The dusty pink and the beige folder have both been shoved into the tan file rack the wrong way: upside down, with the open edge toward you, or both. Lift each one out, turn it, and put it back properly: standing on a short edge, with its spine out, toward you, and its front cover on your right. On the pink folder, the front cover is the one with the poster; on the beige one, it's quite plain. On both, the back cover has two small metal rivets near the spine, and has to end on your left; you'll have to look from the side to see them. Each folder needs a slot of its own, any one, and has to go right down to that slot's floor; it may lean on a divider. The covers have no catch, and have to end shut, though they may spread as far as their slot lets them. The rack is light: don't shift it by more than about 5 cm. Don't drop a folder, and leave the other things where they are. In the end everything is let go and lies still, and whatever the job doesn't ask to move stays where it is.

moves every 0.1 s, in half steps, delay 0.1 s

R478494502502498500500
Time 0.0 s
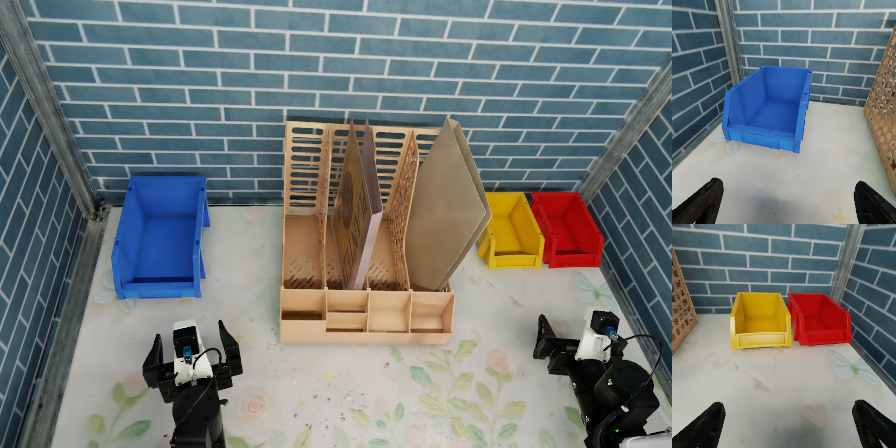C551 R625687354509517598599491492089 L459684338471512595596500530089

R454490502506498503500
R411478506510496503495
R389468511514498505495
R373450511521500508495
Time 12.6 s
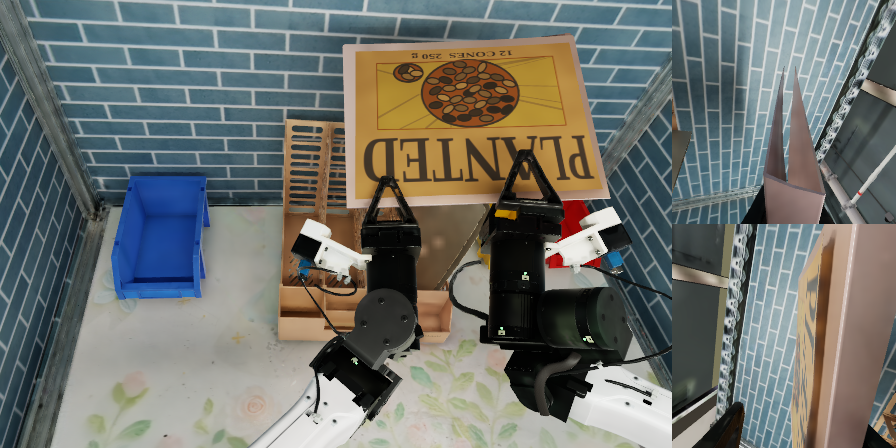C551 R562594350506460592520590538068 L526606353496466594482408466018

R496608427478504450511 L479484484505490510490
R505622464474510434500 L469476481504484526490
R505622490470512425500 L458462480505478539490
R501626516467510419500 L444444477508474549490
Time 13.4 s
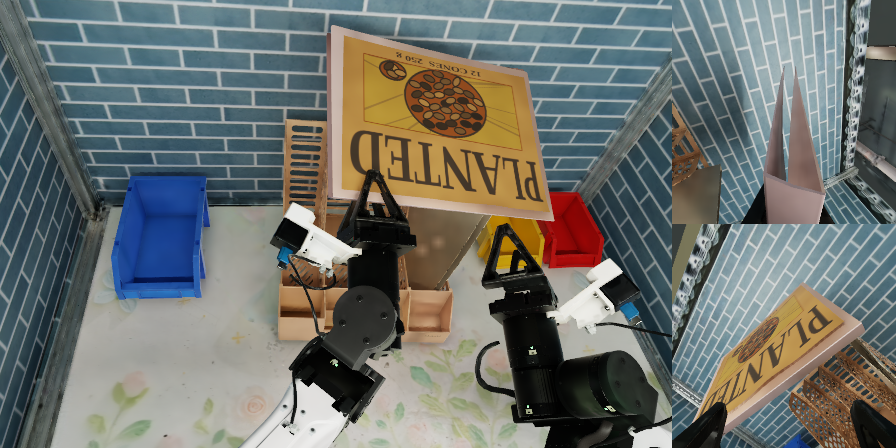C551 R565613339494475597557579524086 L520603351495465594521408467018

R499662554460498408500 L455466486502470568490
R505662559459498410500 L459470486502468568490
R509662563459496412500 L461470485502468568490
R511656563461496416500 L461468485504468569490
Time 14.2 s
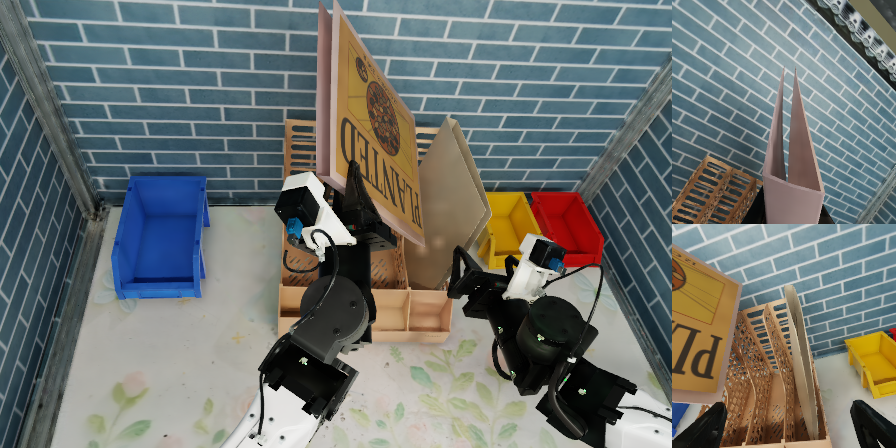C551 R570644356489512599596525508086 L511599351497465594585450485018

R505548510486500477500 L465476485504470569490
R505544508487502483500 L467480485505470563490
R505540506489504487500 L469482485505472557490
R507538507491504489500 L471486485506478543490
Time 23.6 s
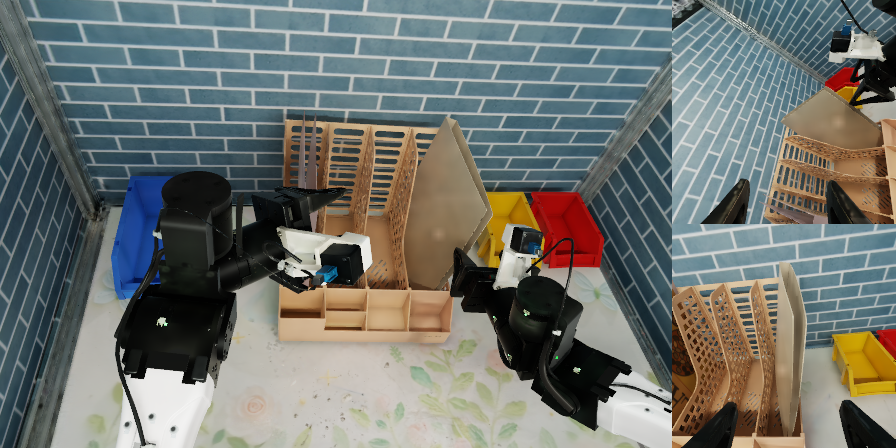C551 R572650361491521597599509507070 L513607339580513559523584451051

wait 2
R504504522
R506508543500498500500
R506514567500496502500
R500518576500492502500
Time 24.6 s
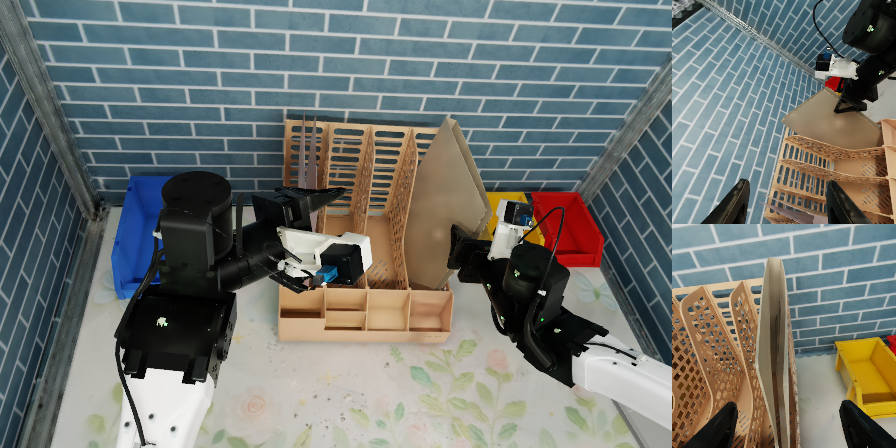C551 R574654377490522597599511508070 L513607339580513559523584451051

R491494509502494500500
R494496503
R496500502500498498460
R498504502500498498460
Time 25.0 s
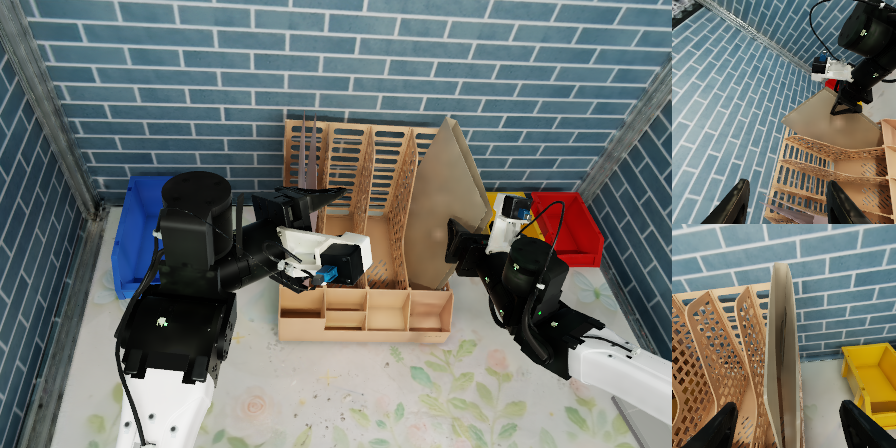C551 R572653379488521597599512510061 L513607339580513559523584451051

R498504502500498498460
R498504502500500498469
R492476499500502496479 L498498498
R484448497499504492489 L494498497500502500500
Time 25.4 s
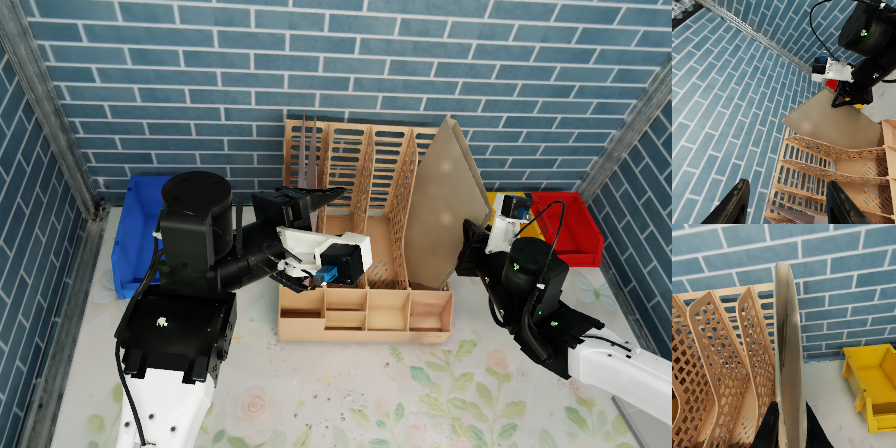C551 R572653379487520597599512511012 L513607339580513559523584451051

R476416496499506490489 L492498495502504500507
R472390494503508490489 L491500493502506500507
R473372492505510490490 L485502493502504502507
R477372488505512490490 L483502492502504502500
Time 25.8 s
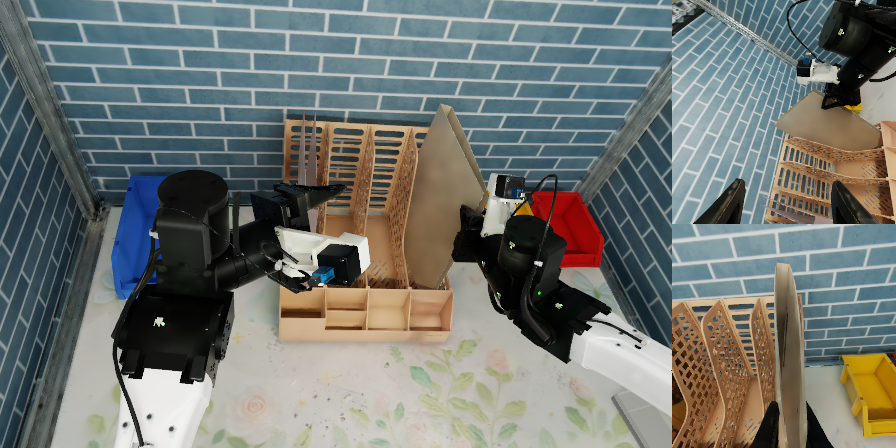C551 R568642379489523597599506510012 L513607338581512558522584451058

R481380484503512490490 L479502490502506502505
R488388479503510490490 L479502486502506502500
R508398453506504495490 L477504484502508502505
R524404426510498497490 L478504480502510504500
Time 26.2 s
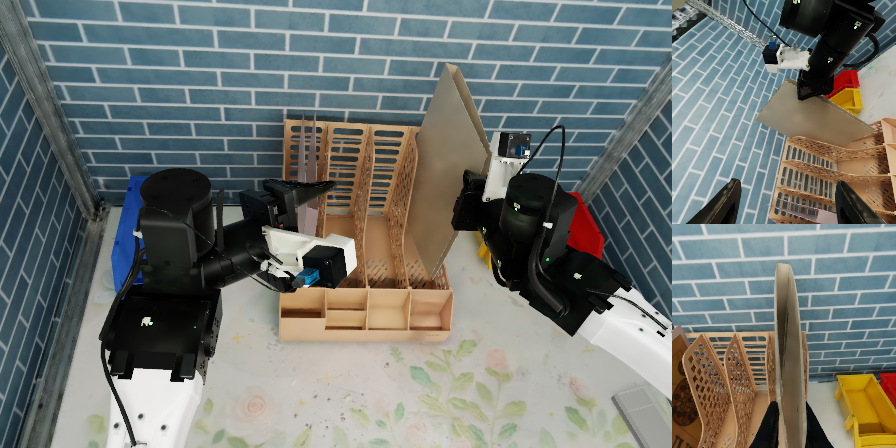C551 R564623379493521598600502507012 L510606338582511557521585452064

R541400399516490497490 L478504478504510504505
R552376380524486500490 L478504478504512504500
R557356368530478501490 L480506478504514502506
R554350366534470497490 L480506478504516502500
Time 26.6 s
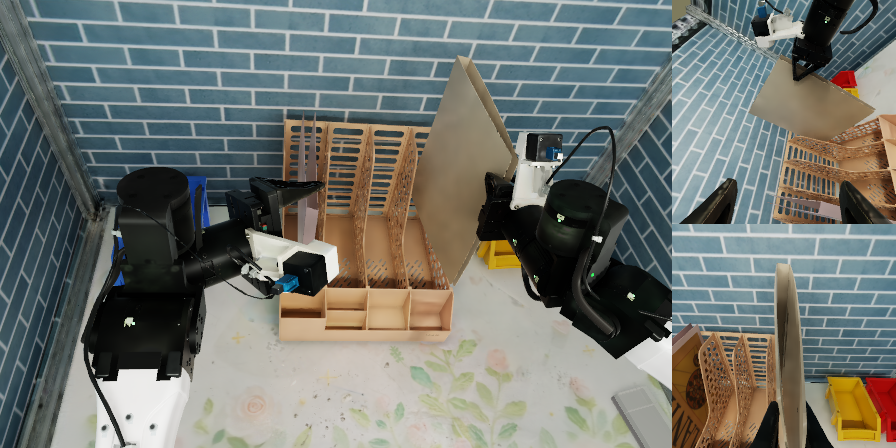C551 R567615368489520597599497511012 L507606336583511554518587454069

R543362373533460485490 L486506479502516502505
R532378382532454473490 L487508483502518502500
R516406407529450460490 L493510483502518502505
R508420426530448454490 L495512488502516502500
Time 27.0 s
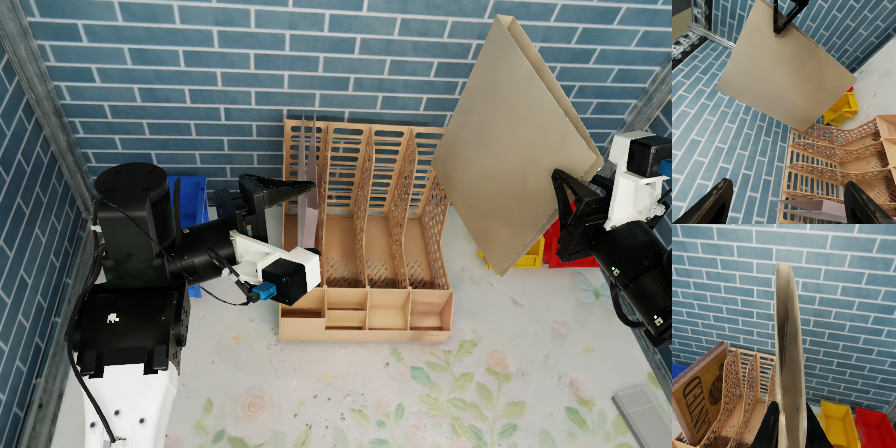C551 R576592348471504596595488529012 L504605334587510548514589457076

R499438446530446450490 L499512488500516502506
R488452453532444451490 L501510490500514502500
R477468460534442451490 L505510492500514500505
R469480465534440451490 L508512495500512500500
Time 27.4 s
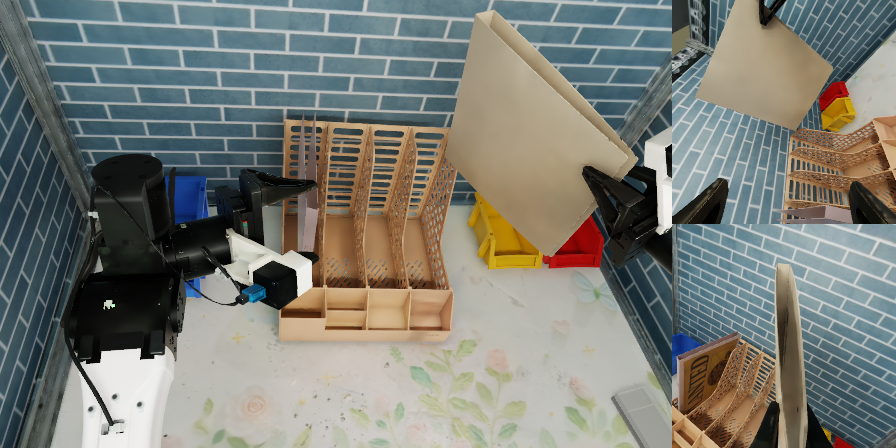C551 R578585344452504588580462546012 L504605334590510542510590458082

R464496473536440451490 L512514497498510500500
R462506475538438451490 L518512500498510500500
R462516471542436455490 L518508502498508500500
R465518467546436458490 L522506500500508500500
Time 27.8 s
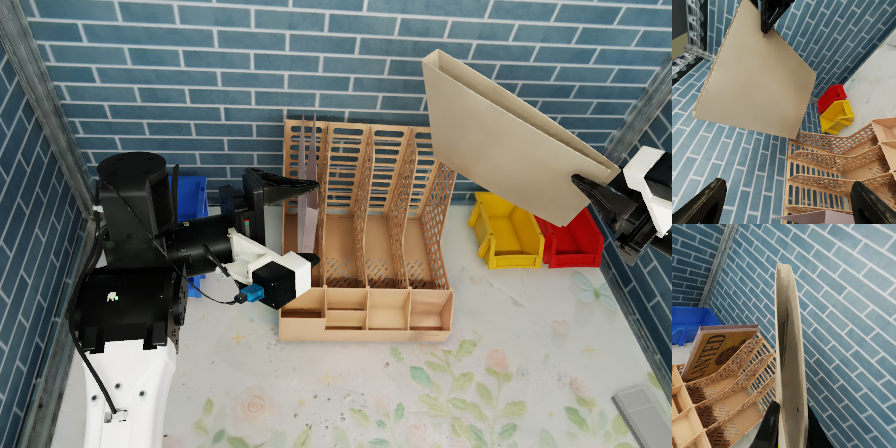C551 R575589344433511573554440559012 L505606334592510539508591459084

R465524459549434462490 L520504502
R468536455551432464490 L518506502
R470546455547436470490 L514508503
R474546456544440476490 L509510507
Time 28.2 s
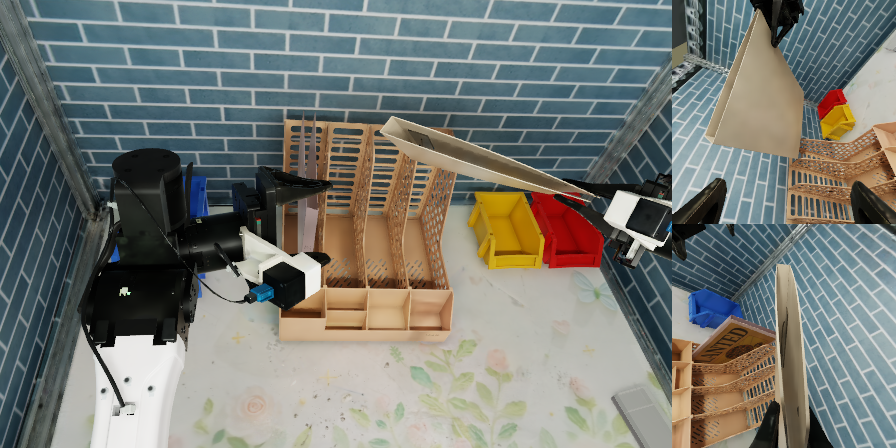C551 R572595343417514554524422558012 L508606334593509536506592461084

R480536456538450481490 L507514509492498499500
R484526456533458487490 L507514509492498499500
R489510461525470492490 L505516508492498499500
R493504469514478497490 L503516506492498499500
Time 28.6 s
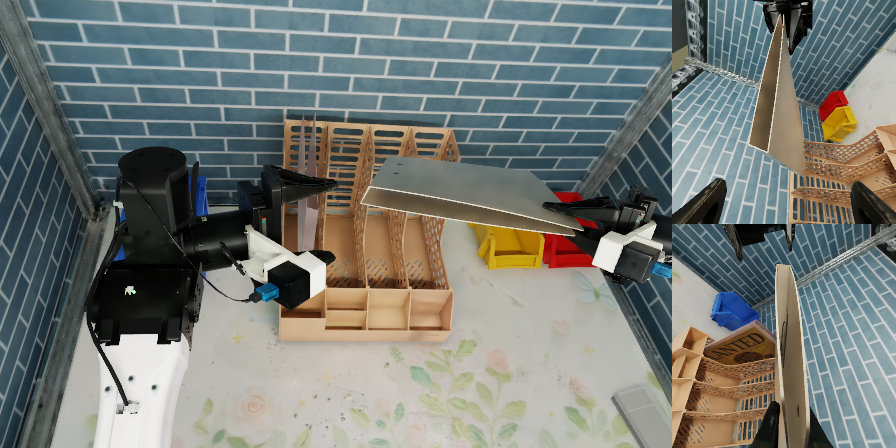C551 R570602339409517537504413549012 L510605334593508535506592462084

R496500478508486499490 L501516506492496499500
R498500482506490501490 L501518506490496499500
R497498484504492500490 L501518506490498499500
R497496484504494502490 L502518504492498499500
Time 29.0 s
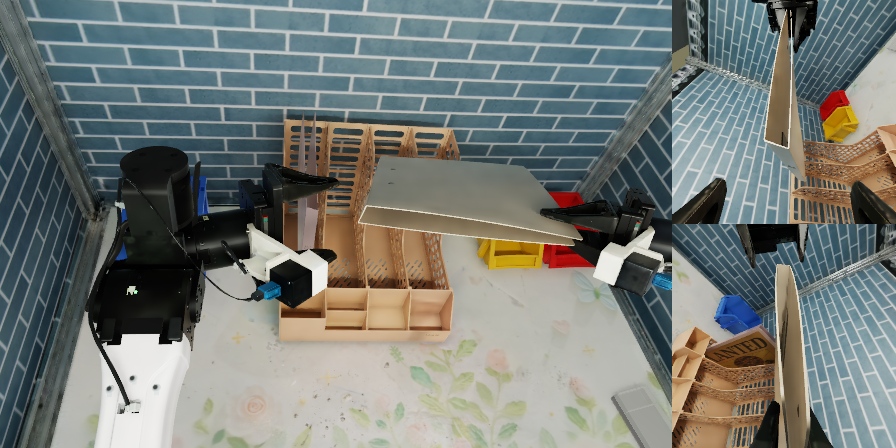C551 R569603338407517533500411546012 L510605335593508536507592461084

R499496486502494502490 L500514502494498499500
R499496488 L500510502
R501490488
R501490490 L500496496
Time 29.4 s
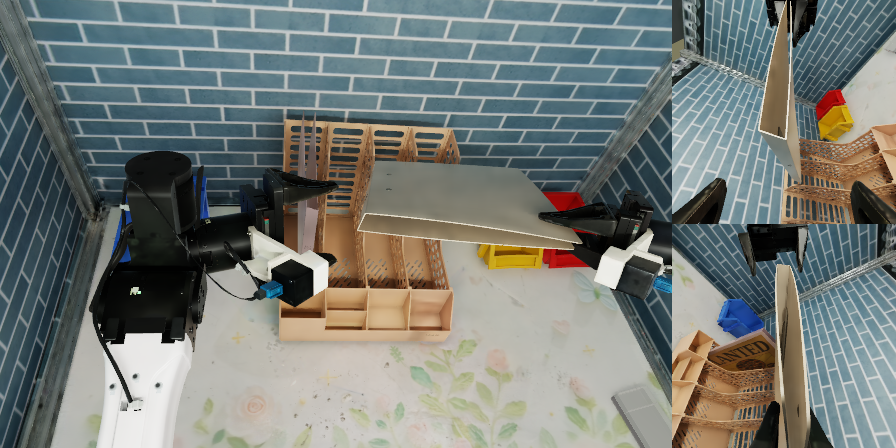C551 R569604337406516530499411546012 L510608336593509537507590458084

R501492494 L500496496
R500496498 L500496496
L500496496
R500502504 L500496496
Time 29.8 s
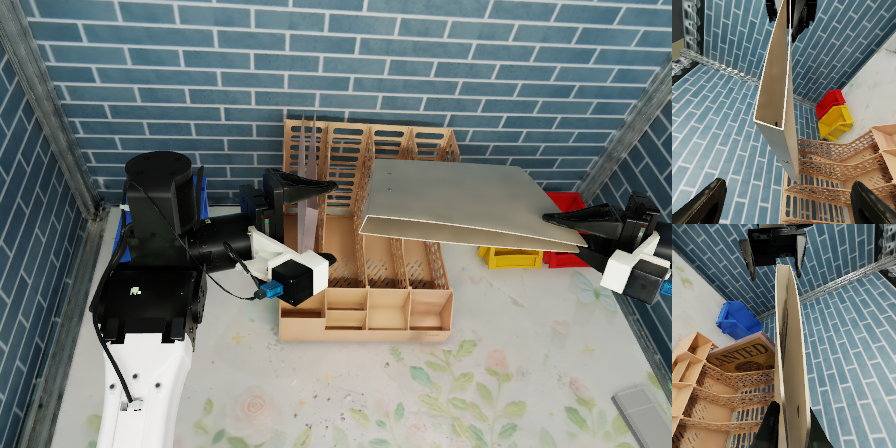C551 R569602336406515530500411545012 L510608336593509537507590458084

L500496496
L500496496
L500496496
L500496496
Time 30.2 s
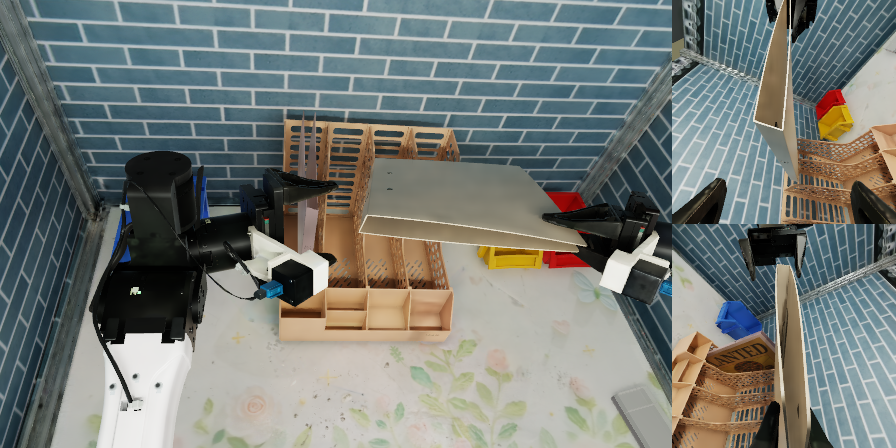C551 R569602336406515530500410544012 L510608336593509537507590458084

L500498496
hold
hold
hold
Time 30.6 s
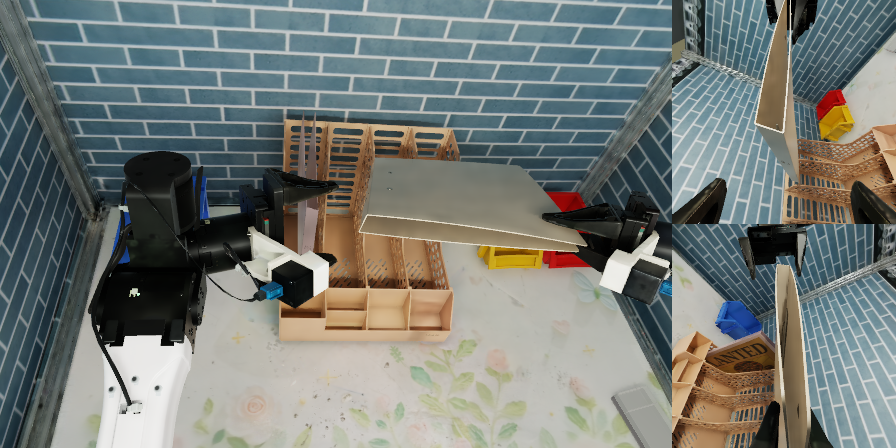C551 R569602336406515530500410544012 L510607335593509537507591459084

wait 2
L519502514496504502500
L538500523494508501500
L561502535490512501500
L568508546486512501500
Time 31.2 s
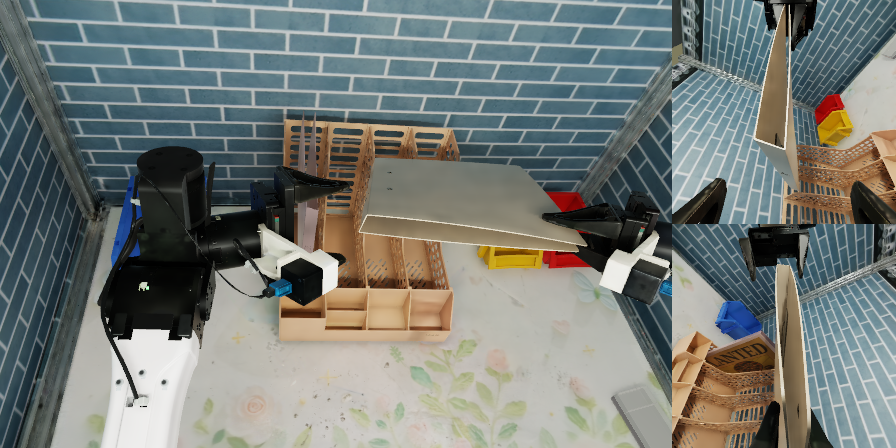C551 R569602336406515530500410544012 L513607335594510534506590458084

L561512541484508501500
L549510534486504501500
L532506525490500501500
L520502520492500501500
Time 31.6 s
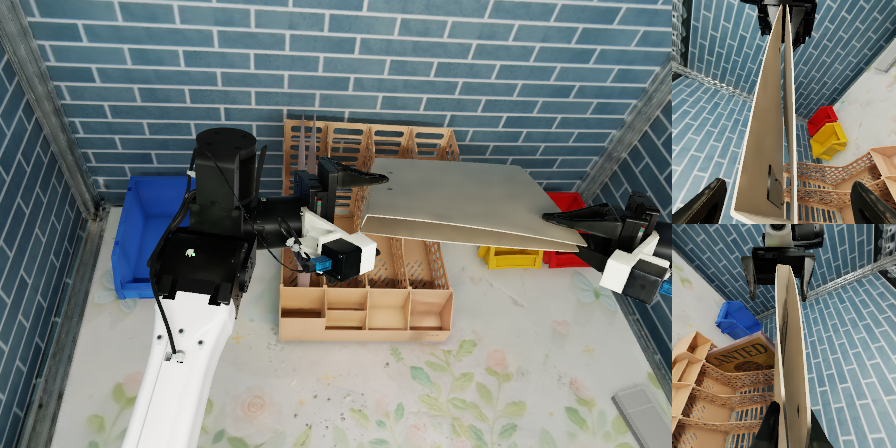C551 R569602336406515530500410544012 L524608340596512525502588452084

L509502517494498501460
L503504516494498501460
L501506514496498502460
L501504514496498500460
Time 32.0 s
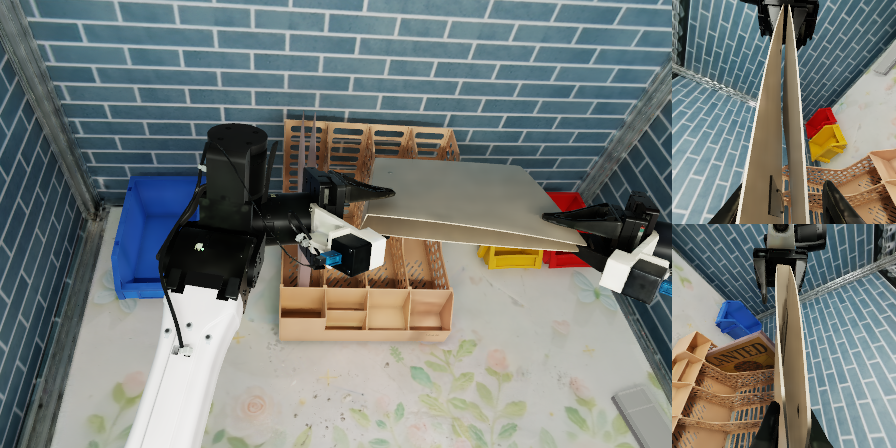C551 R569602336406515530500410544012 L526608340596512525501587451041

L501504514498498500464
L501506512498498500479
L501506512500498500479
L501506512500500502479
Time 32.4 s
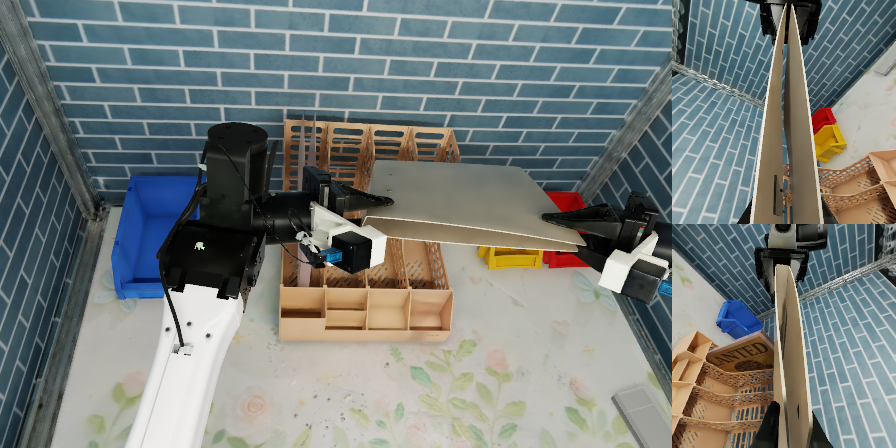C551 R569603336406516531500411545012 L526608341596512525502586450021

L501504510
L499504506
R498498496 L498504502
L498504500
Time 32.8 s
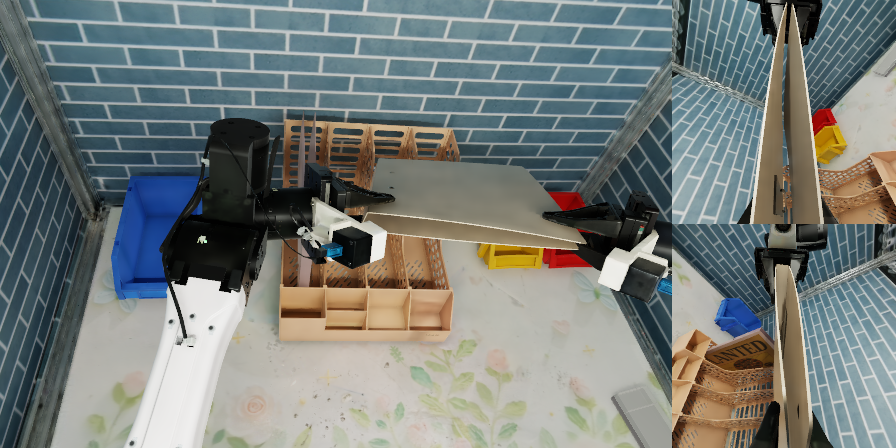C551 R569603337406516532500410545012 L527608342596512524502586450021

L498504500
L498504500
R500498496 L498504500
R500498498
R500496496502498500540
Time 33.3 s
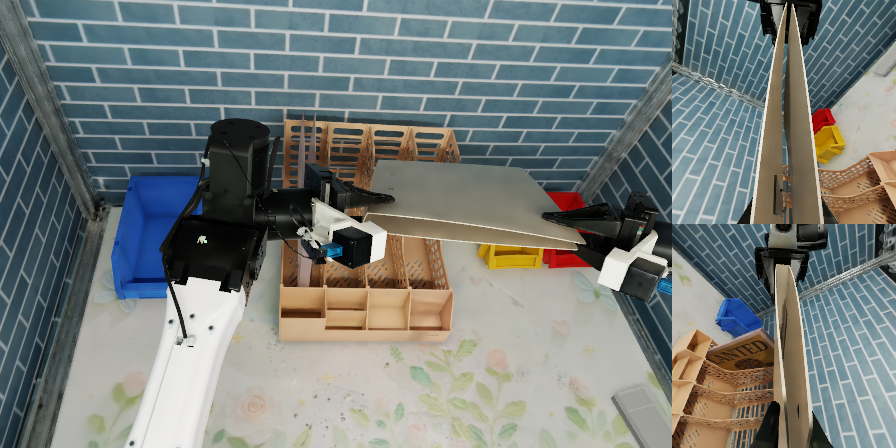C551 R569603337406516532500411545012 L526608342596513524502586449021

R500494496502498500540
R533492487500500500540
R566496480494504499537 L503486494506504495490
R607502471492512499530 L510476495505498490490
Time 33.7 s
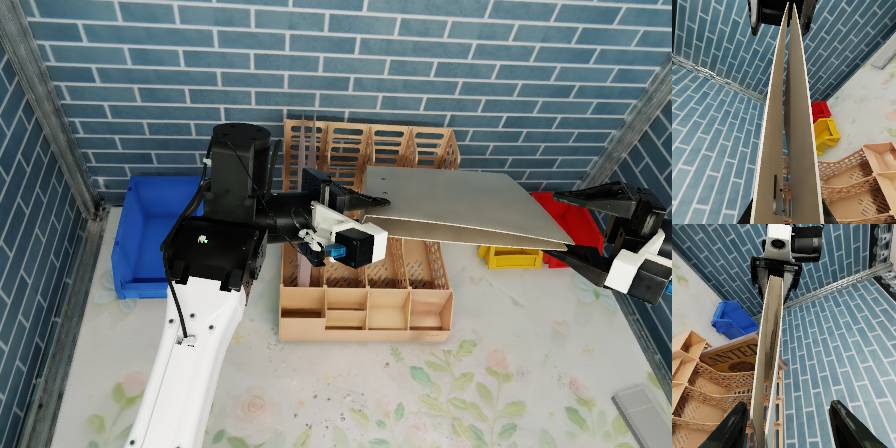C551 R571600336406513531500408540065 L526611343595516527501585447021

R624506458492516499513 L516468495503490488490
R608514459490524501500 L526450498498472482490
R585522467488528503500 L534426497498460478490
R550530480486524505500 L534406501497448468490
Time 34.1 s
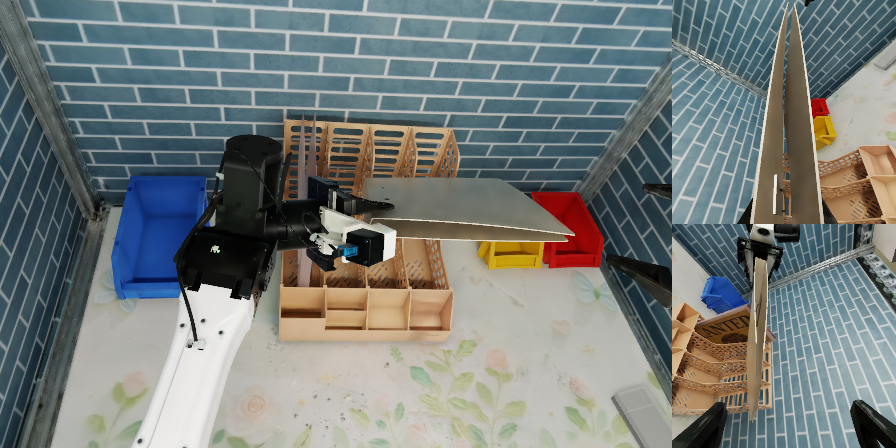C551 R590597334410511543505406535086 L528615345594517531505581442021

R536536497482522504500 L527396512495442459490
R521534512482516504500 L516402521494436453490
R515532517480512504500 L506408529490434447490
R511532517480510504500 L498414528491434445490
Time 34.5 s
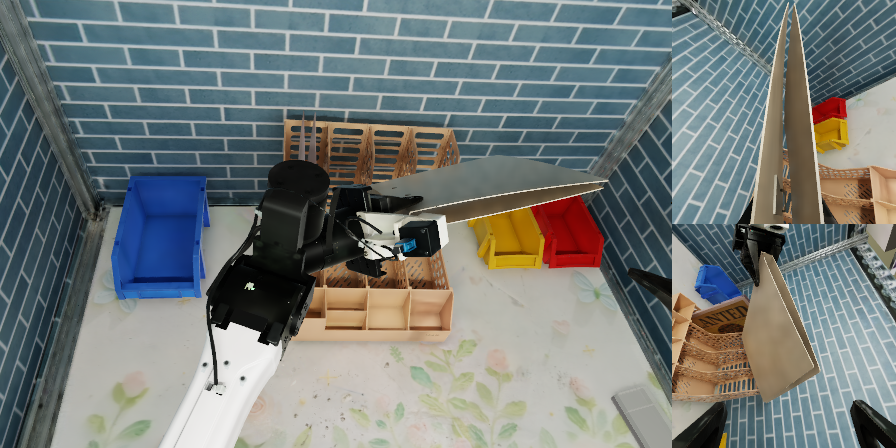C551 R596597329414510550508406532086 L537609345584510553530573438021

R511530515480510504500 L492412525493434441490
R511530515480510504500 L486408521495432439490
R511530515480510502500 L483404517497432436490
R509526513484508503500 L477402512500430434490
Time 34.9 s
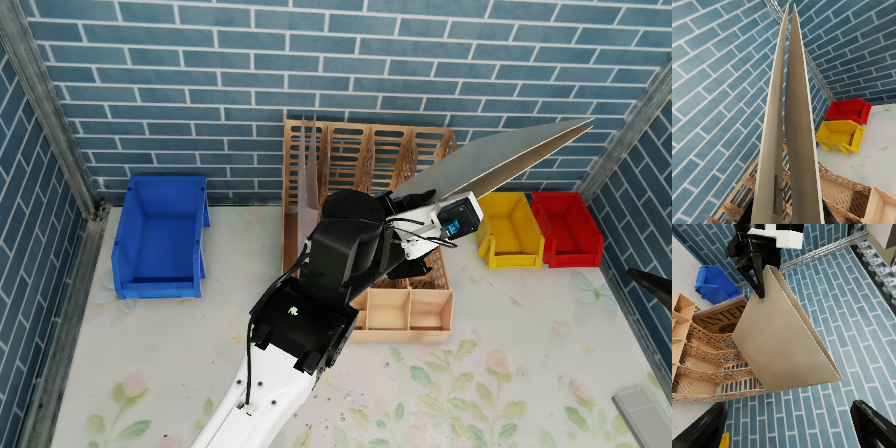C551 R596598330415510551509406534086 L542609348567507574558557442021

R505520508486506501500 L473406514500430434490
R503516508490504501500 L473412516498428434490
R502508504494502501500 L472418522496428433490
R500504502 L472424520496428433490
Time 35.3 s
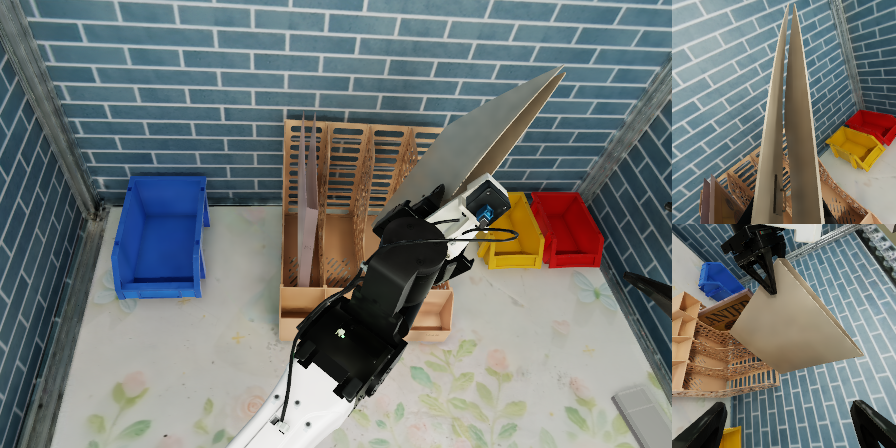C551 R597600331416512553511408538086 L545607349547503588579543456021

L469434515494430433490
L467446509493434439490
L467458507493440443490
L468472503496450453490
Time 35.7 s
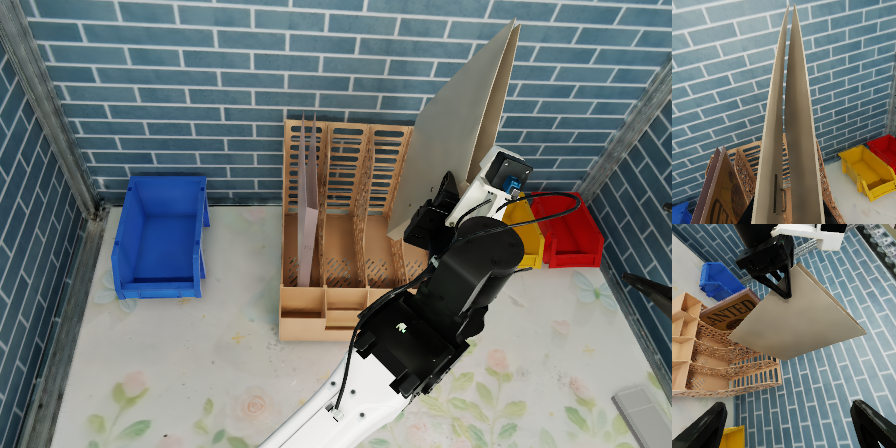C551 R597601331416513553512409540086 L547602352516503599597519484021

L470482501499460462490
L472482498502472472490
L478474496506482476490
L482466494508490479490
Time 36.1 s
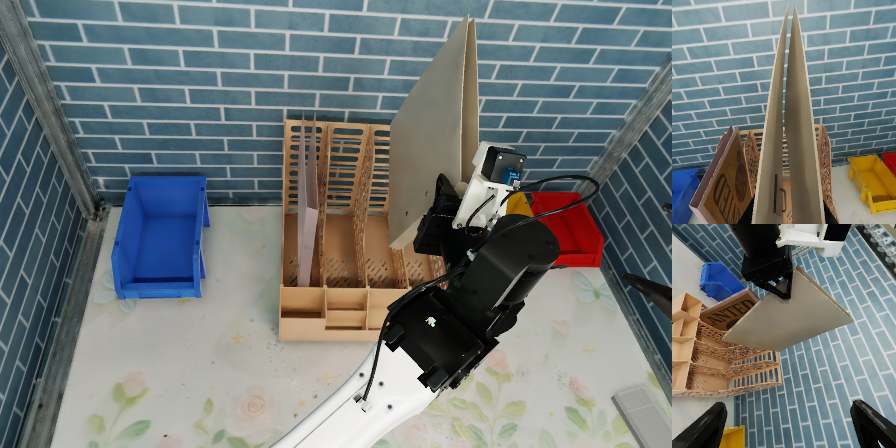C551 R597601331416513553512409540086 L545604353499507600600509500021

L486460495510492481490
L489458493510494481490
L489458493510494483490
L490464495509496485490
